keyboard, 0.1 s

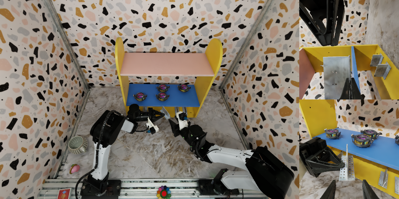R 143 695 431, -49 16 86, 87 0 49, 41. L 89 726 479, 100 0 10, 0 100 2, 2. Camera 880, 1 77 64, 100 -1 0

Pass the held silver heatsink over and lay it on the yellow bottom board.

R> x1 L> x2
